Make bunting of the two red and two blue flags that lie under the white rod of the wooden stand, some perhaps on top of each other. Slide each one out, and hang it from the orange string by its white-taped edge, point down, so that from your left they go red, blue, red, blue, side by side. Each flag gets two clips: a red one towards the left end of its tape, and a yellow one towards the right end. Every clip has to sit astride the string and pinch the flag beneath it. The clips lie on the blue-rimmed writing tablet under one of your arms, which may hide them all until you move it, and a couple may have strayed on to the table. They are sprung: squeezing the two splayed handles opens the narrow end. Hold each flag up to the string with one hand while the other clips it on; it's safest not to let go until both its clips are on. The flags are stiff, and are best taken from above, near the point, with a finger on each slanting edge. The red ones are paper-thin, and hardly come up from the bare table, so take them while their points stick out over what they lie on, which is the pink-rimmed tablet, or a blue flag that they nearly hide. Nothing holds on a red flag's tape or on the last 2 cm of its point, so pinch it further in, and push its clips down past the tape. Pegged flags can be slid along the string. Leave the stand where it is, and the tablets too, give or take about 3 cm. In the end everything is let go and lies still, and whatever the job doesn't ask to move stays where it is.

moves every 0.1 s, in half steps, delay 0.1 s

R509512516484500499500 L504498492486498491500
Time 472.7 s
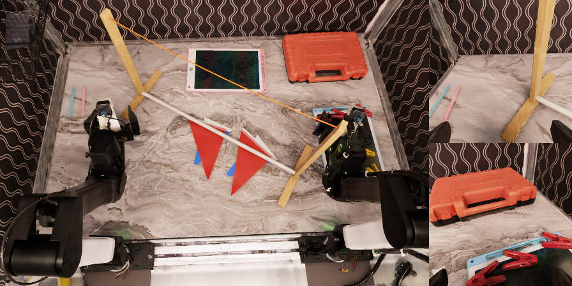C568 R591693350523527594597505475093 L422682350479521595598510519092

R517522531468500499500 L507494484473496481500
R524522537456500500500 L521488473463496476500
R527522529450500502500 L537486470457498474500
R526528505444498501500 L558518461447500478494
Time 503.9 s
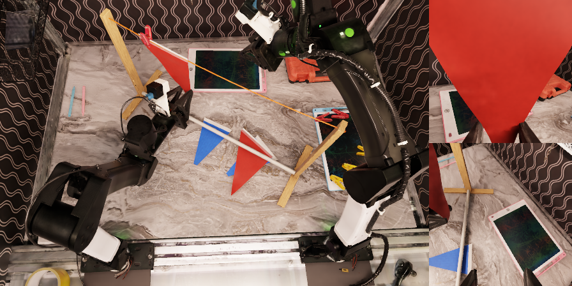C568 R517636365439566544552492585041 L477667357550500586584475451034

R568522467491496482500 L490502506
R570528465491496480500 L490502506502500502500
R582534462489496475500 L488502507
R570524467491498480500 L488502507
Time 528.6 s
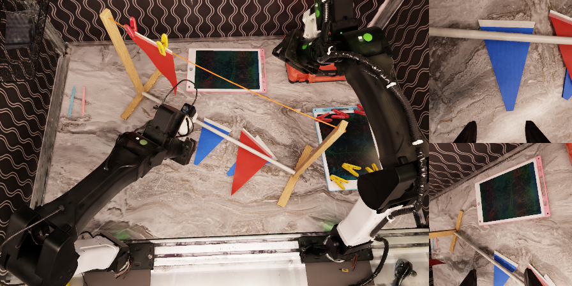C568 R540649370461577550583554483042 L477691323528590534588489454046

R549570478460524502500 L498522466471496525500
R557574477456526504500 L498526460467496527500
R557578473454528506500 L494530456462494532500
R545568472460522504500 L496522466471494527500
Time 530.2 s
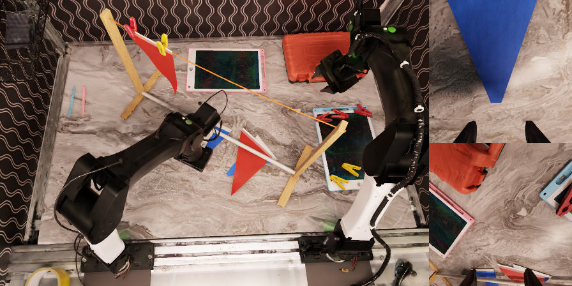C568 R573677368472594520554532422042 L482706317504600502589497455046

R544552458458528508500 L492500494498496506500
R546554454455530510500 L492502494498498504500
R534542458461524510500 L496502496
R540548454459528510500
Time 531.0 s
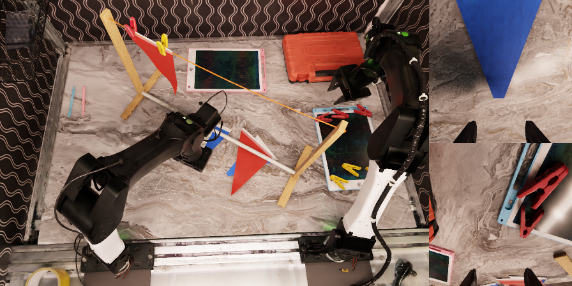C568 R588691365471596504531513406042 L481705316502600501590499456046

R502534458474512509500
R498532458476510509500
R498534462476508507500
R500534464478508507500
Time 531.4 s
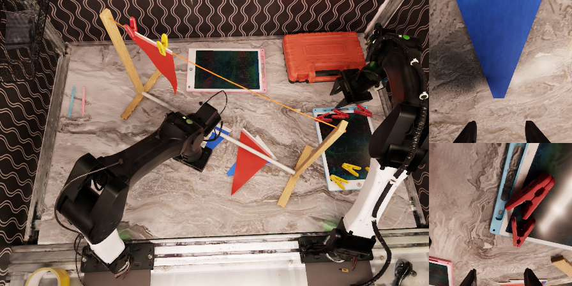C568 R590695364470595501526509404042 L481705316502600501590499456046

R500534464478508507500
R500536462478508507500
R500534464478508507500
R498528464478506507500
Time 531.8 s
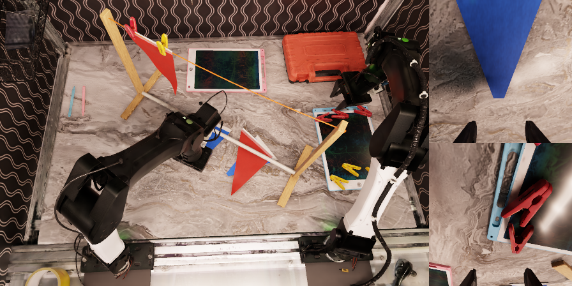C568 R591697364470595500524508403042 L481705316502600501590499456046

R496522464480506507500
R494518464480504507500
R494516464480504507500
R494514464480504507500
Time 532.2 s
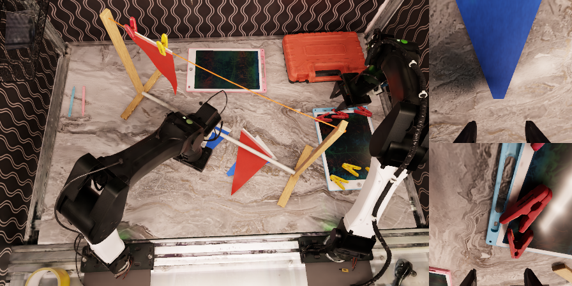C568 R592699364470595500524507403042 L481705317502600502590499456046

R494514464480504507500
R494512466482504507500
R493508470484502505500
R495504480490502504500
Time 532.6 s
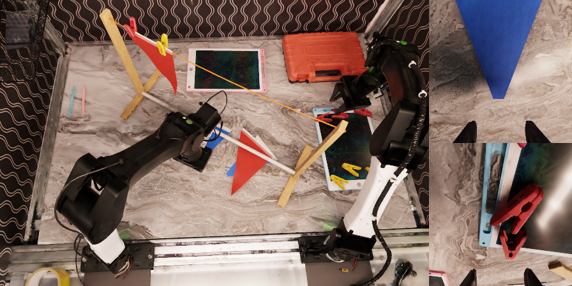C568 R592701361467594494522502403042 L481705316502600502590499456046

R496500490494500502500
R498498496
hold
hold
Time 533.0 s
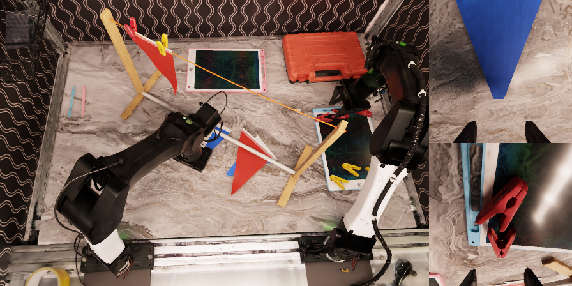C568 R591701359466594491522499402042 L481705316502600501590499456046

R500498504
R500498506
R500498504
R500498504
R500498504
R500498504
R500498504
R500516504 L505514514498502500500
R500528502 L509526524498504500500
R500538500502502500500 L513532533
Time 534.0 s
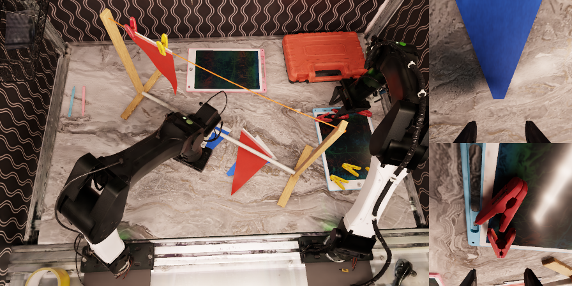C568 R591701359466594492522499402042 L481706316501600501590499456046

R500538496 L514526535502506498500
R500532500 L514514537504504496500
R500528504 L513510533506504496500
R500524504 L509508530504502496500
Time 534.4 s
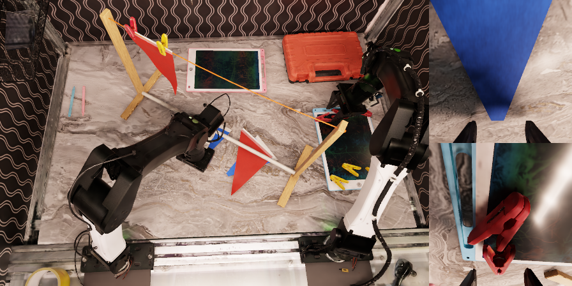C568 R591706358466594491522499402042 L483712318500600499588500453046

R500524502 L505512524
R498524500 L503514522
R498528496 L503514520
R498528496 L501518518
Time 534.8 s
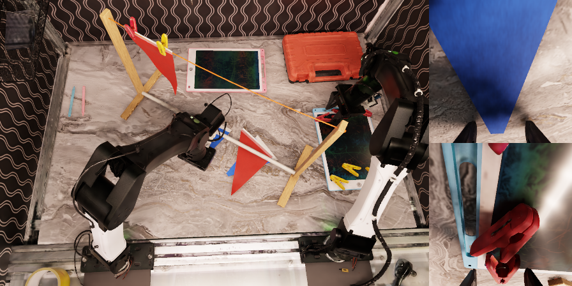C568 R591709359467594493522501402042 L484714320501600500588499452046

R498524496 L499514514
R498518498 L497512512
R498512498 L496510510
R498512496 L494510508
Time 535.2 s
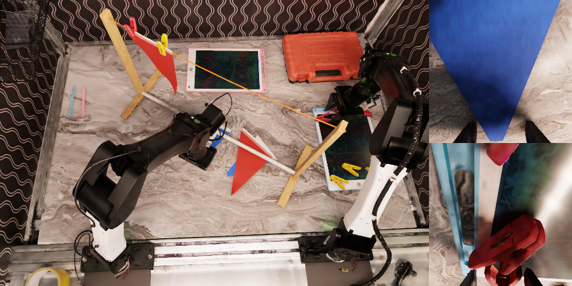C568 R591711359467594493522501402042 L484714320501600501588499452046

R498512494 L494510508
R498510494 L494510508
R498510494 L494510508
R498506498 L496510508
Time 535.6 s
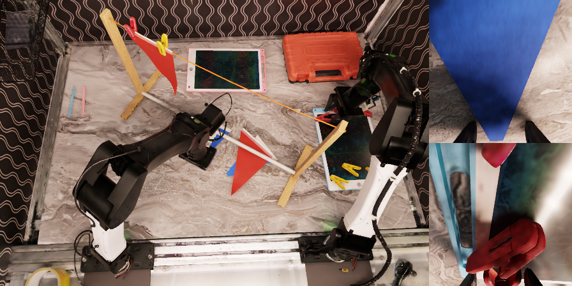C568 R591711359466594493521500402042 L484714320501600500588499452046

L496510508
L496510508
L494510508
L496510508
L496510508
R500500498500500500464 L496506508
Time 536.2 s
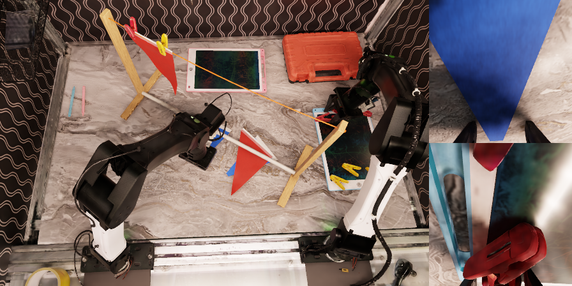C568 R591712359466594493521500402042 L484714320502600500588499452046

R500500498500500498464 L494502508
R500498500500500498483 L496502508500498500464
R502498500500500498494 L494500508500498500464
R502498500500500498494 L498500506500500500482
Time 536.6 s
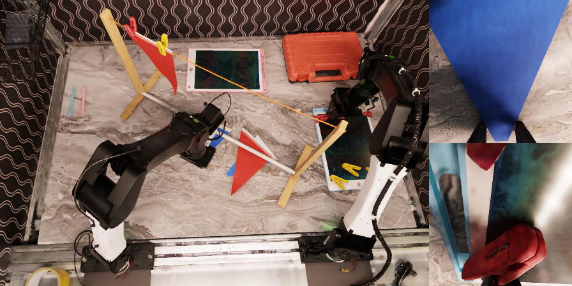C568 R591712359466594492521500402014 L483714321501600501588499453026

R502498500500500498494 L500502504500500500487
L500502504500500500487
L500502504500500500487
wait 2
R498468502504498500490
R496438502506494500490
R494416502508492500490
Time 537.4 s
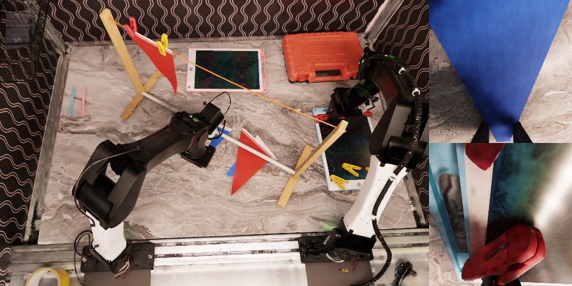C568 R591712358466594492521499402014 L484714321502600500588499453024

R484392505518482499490 L498494500
R472380507528470499490 L500486500
R472400503526472499490 L500486500
R470400505530466497490 L498484498
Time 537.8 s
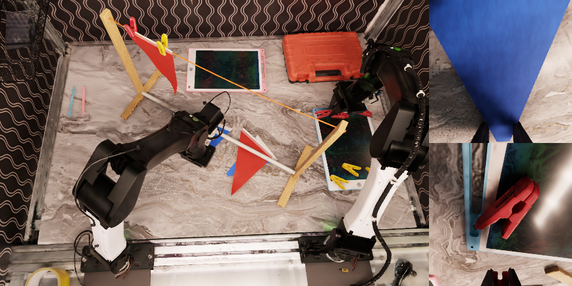C568 R589702359467594495527504404014 L483714322502600500588499453024

R468404505534462498490 L498484494498500502490
R476422505528470499490 L498484494
R470412505534466500490 L491482480
R464406504536462500490 L485482467
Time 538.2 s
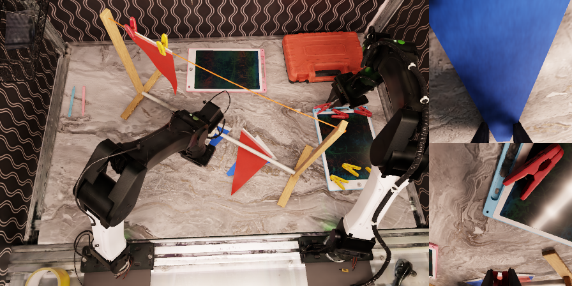C568 R584691359469595503541516410014 L483714322501600500588499453024

R470422503530470499490 L483484467
R460414502534466500490 L474480449
R458410502538462500490 L469478437
R450400502544458500490 L463474424
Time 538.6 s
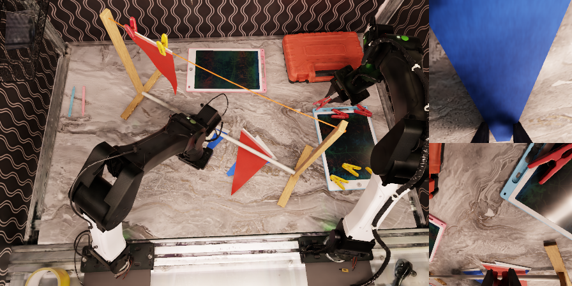C568 R580683359469595509552525418014 L481714318501600500588499453024

R444392503548454500490 L465472422
R442392503550454498490 L477468441516500491490
R442396503548454498490 L486464455531500481490
R442398505550454498490 L493460472545500474490
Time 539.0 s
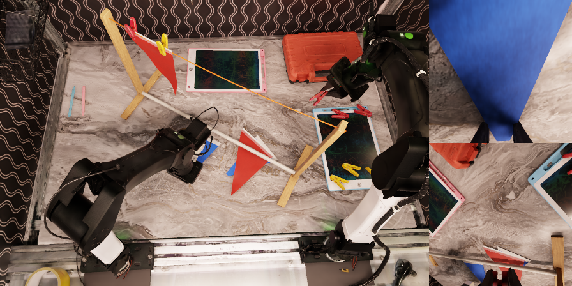C568 R572670358468593519567537435014 L473713307501600499588499453024

R442396507552454498490 L500456490553500470490
R438390509556454499490 L508456504557500469490
R436384509558454499490 L511456515557500469490
R434382509560454499490 L517454525559498469490
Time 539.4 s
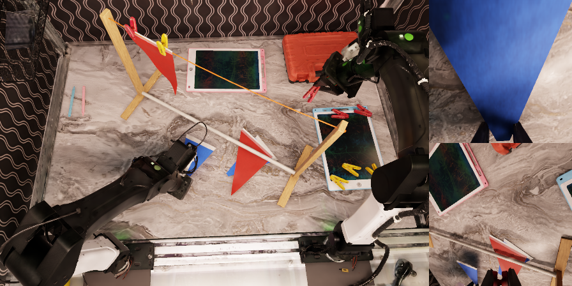C568 R564661357464589527578544457014 L470710302512597520587499451024

R432380509560454499490 L521452531560498467490
R452404510550466500490 L521458529545498474490
R450404510550466500490 L522454535545498472490
R444404507552464500490 L526450541549498470490
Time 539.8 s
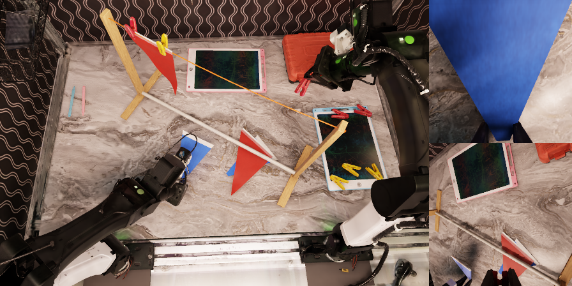C568 R555650356460584536585549481014 L470707303523589540587500450024

R454414508544470502490 L521456531541500476490
R444402505550466502490 L524446535545500474490
R440392505554464502490 L530436543551502470490
R452404506548470502490 L524444535545502474490
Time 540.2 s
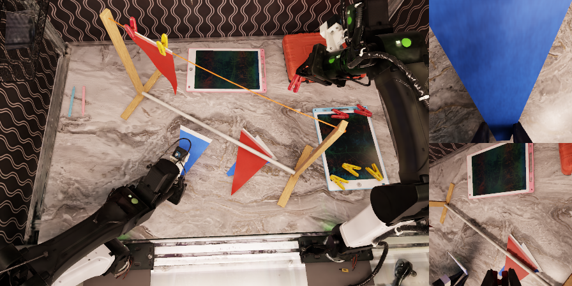C568 R548645356456580540587549498014 L471705307530579553587500451024

R442396501552466504490 L526436539547504472490
R438394499554464504490 L530426547553504470490
R448404500548470504490 L528430539547504474490
R438396497554468504490 L526422545551502472490
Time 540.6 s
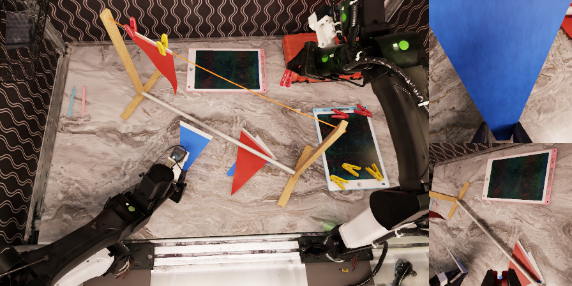C568 R541638355450575544586548516014 L473702310537567564586501449023

R434390497556466505490 L528412555555500468490
R446400498552470504490 L522424547547500472490
R438394495556468507490 L526414553549500470490
R432392493558466507490 L533396562558502467490
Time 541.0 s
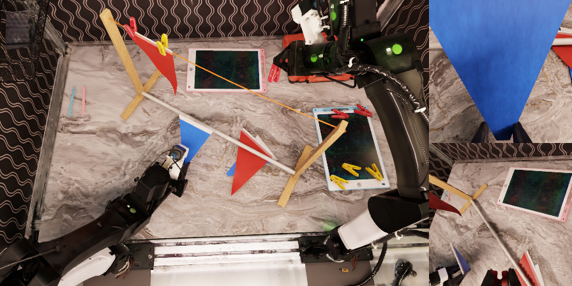C568 R532632354444568547583544535014 L476698316542553574586502449023

R418384490562462507490 L541386572564504463490
R409376486566458507490 L543378576566506461490
R410376488568460507490 L543368574566506461490
R440402495554472508490 L538370554556506464490
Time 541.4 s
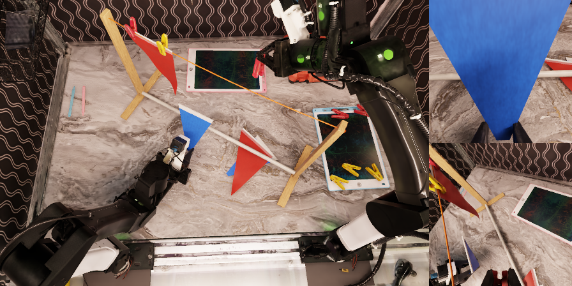C568 R520623351436559549575535556014 L478695326545536582587503451023

R440412497552474508490 L540362552556508464490
R454426502542480508490 L530380535545508470490
R440418497548476508490 L530402541539506476490
R426414493554472508490 L528412541535506480490
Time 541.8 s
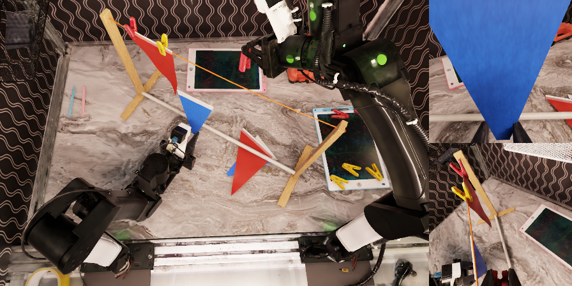C568 R512616349430551550568526569014 L482686335548518586587503451023

R434420495550474508490 L526420535531506481490
R430424497550476508490 L524424537527506483490
R426424499552476508490 L524426539525506485490
R424440505550478508490 L528430549523506487490
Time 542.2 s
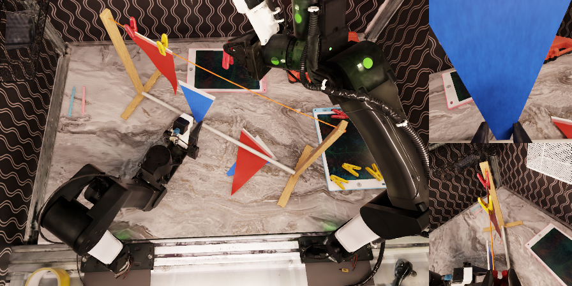C568 R502612347423543548558516580014 L485682342549509587587502451023

R427458511544482510490 L528436551523506487490
R445478522536490510490 L523446531519506489490
R455494528528496509490 L516452511516506491490
R461498528522498507490 L512452495514506493490
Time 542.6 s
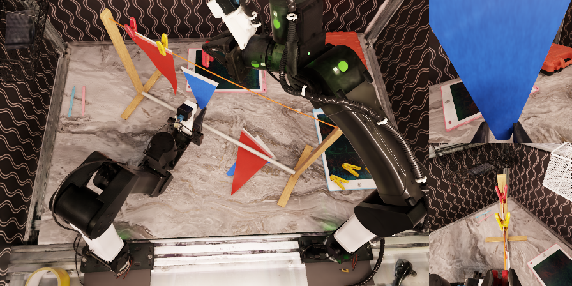C568 R492612347419537545551507586014 L488680351549505587587502451023

R471484523520498509490 L510450492514506493490
R475478519520498509490 L510450494514506493490
R479478515520498509490 L510452494514506491490
R477480515518498509490 L508452494514504493490
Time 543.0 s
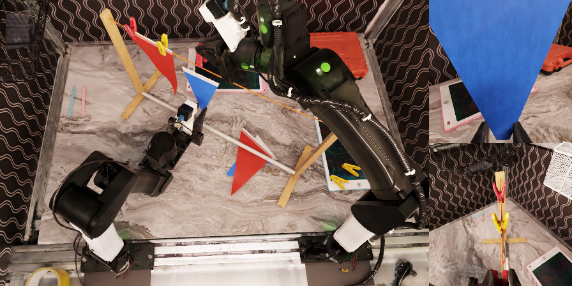C568 R489615349419537546551505586014 L488680350550505587587502450023

R477484515518498509490 L506456496512504493490
R477484515518498509490 L504464496510502494490
R477484515516498507490 L504478498506502496490
R477482513516498507490 L502494498
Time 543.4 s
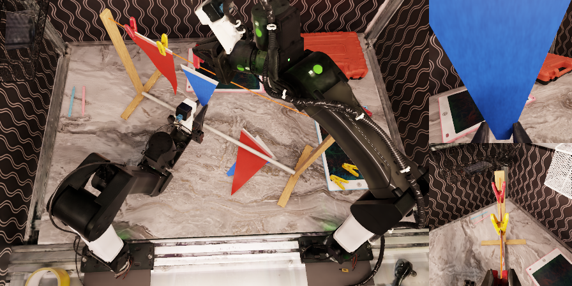C568 R487618350419536546551505586014 L489674350551498586586502449023

R479478511516498509490 L502504498
R486472509516498509490 L502506498
R488470507516498509490 L500506498
R490468508516498509490 L500506500
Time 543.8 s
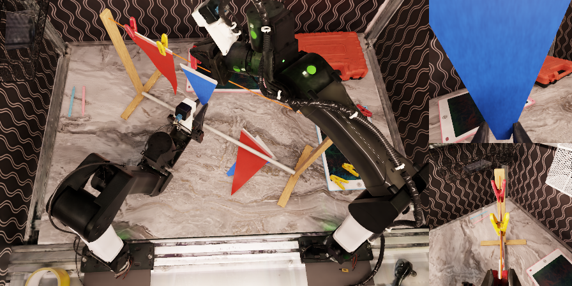C568 R486620351419536547551504586014 L489673350551497586586502449023

R490468506516498509490 L500506500
R490470506514498507490 L500506500
R492474504512498507490 L500504500
R494478504510498504490 L500504500
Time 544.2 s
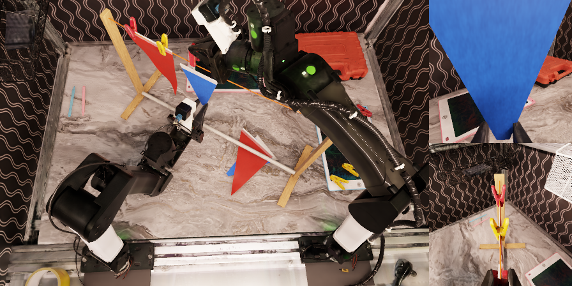C568 R485618352418533547551503586014 L489673350551497586586502449023

R496484504508498502490 L500506500
R498490502 L500506500
R500492500 L498504500
R500492498 L500504500
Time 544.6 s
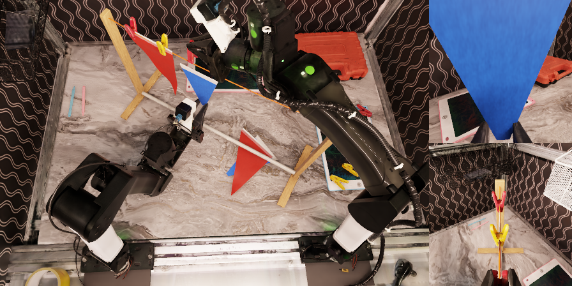C568 R485617352418531548550500586014 L489673350551497586586502449023

R500490498
R500494498
hold
R500504498
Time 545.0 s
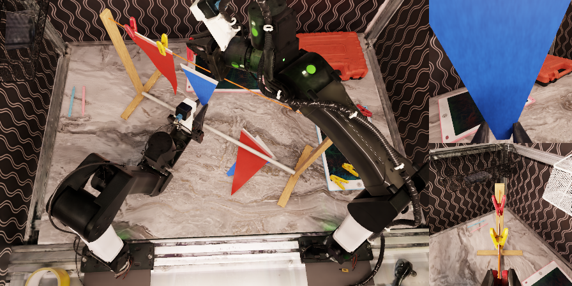C568 R485615352417529548550499586014 L489674350551498586586502449023

R500506498
R500506498
R500506498
R500506498
R500506498
R500504498
R500504498
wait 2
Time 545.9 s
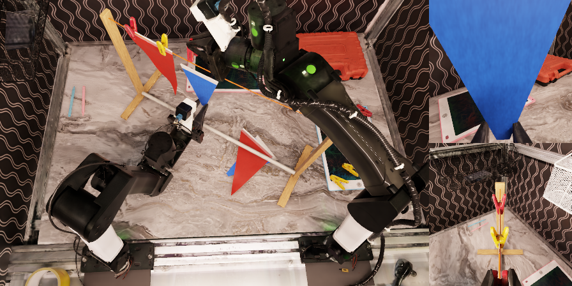C568 R485615352418530548550500587014 L489674350551498586586502449023

hold
R496504502 L492492504500500502505
R490508502 L486482507502500506500
R486518505 L488478507502500506500
R484526507 L490480508502500506500
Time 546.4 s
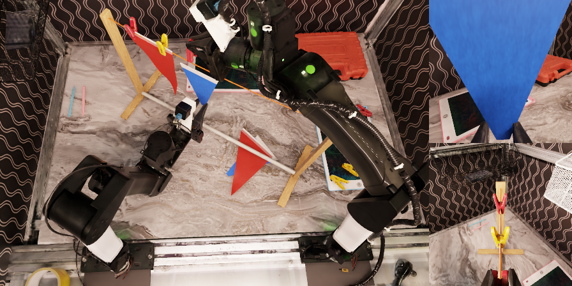C568 R484616352417531547549500587014 L488671350551497586586504449023

R483532511 L496492508
R485536513 L500500506
R489524514 L500500506
R491518514504504504490 L498498506
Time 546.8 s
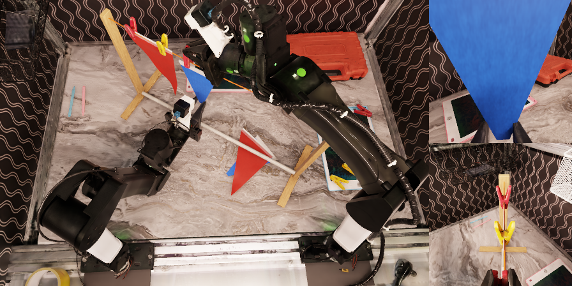C568 R482621352417532546549500587014 L487671350551499586586505449023

R491516512504504504490 L498496506
R491518512 L498494506
R494508510 L498494506
R494508508 L500496504
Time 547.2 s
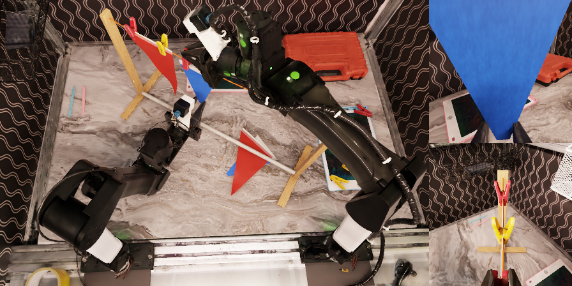C568 R481624353417531547549500587014 L487671351551499586586505449023

R494512508
R494518508
R494522506
R496520506
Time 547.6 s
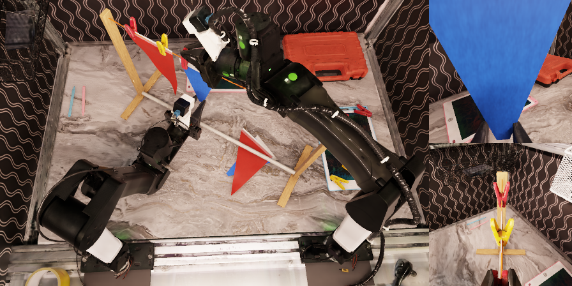C568 R480624354417529548550499587014 L487670351551499586586505449023

R496518502
R498516500
R498516500
R498516500
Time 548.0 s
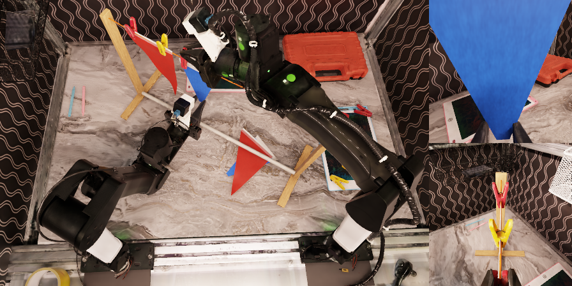C568 R480625354417528548550498587014 L487670351552499586586506449023

R498516500
R500516500
R500516500494502498490
R500516498494502498490
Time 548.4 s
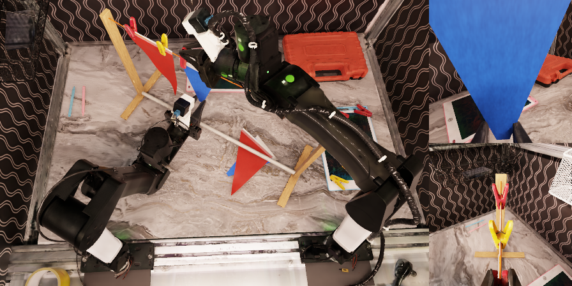C568 R480625355417527548550498587014 L487670351552499586586506449023

R502516498494500496490
R502516498494500496490
R502516498494500496490
R502514498494500496490
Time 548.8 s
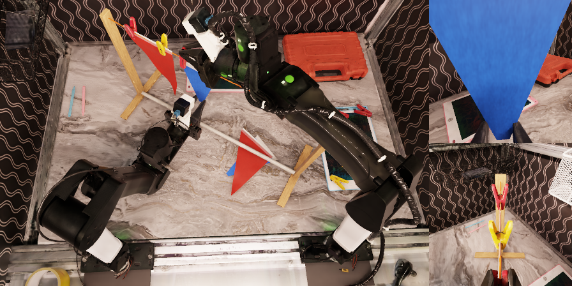C568 R480625355417527549550499586014 L487670351552499586586506449023

R502506498494500496490
R502496498494500496490
R502494498494500496514
R502496500496500498507
R498496500
R498488504
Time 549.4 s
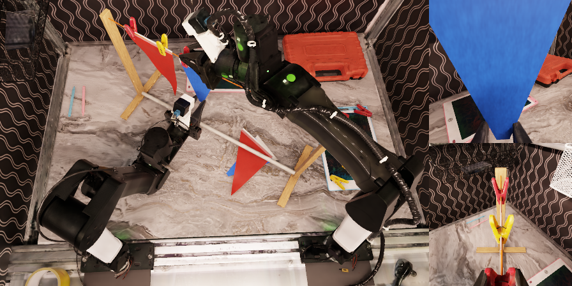C568 R480626354418531548551500586023 L487670351552499586586506449023

R498488504
R498488504
R498488504
R498488504502500502521
R498488504504500502521
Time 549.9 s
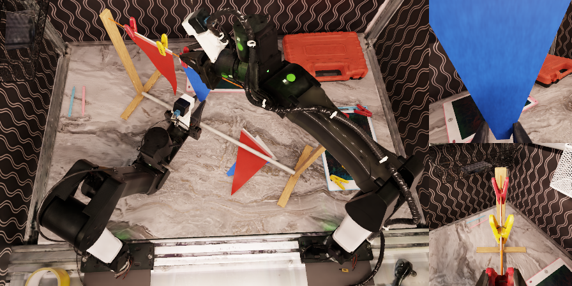C568 R480626354418532548551501586026 L487670351552499586586506449023

R498484504504498504512
R498470502510498506500
R500460500510500508500
R500464502510500508500
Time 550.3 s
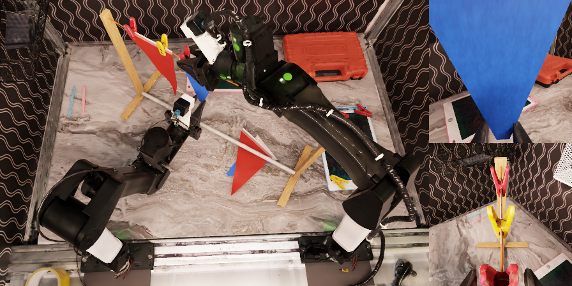C568 R480629354419534547550502586042 L487670351552498586586506449023

R502468502510500506500
R502474500508500504500
R502480500506500504500
R502486498
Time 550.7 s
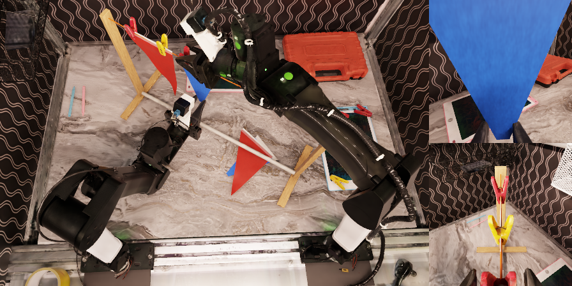C568 R479626355418532548550501586042 L487670351552498586586506449023

R504490498
R504494496
R504496496
R504498496
